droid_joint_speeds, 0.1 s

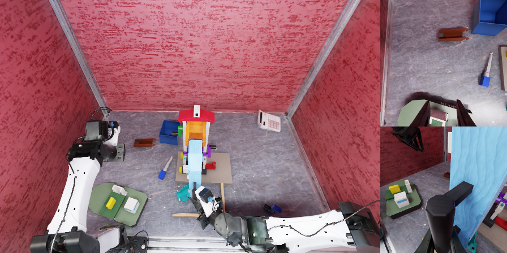R joints 88 65 30 14 42 14, 128 21 208, 70 66 -27, 69 -72 1, 18. L joints 7 69 68 -57 4 6, 298 333 227, 53 0 -85, 0 -100 0, 34. Camera -122 37 898, 65 1 -76, 2 -100 1

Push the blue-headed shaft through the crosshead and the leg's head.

[-0.06, 0.03, -0.03, 0.14, -0.02, -0.07, 1.00, 0.00, 0.00, 0.00, 0.00, 0.00, 0.00, 0.64]
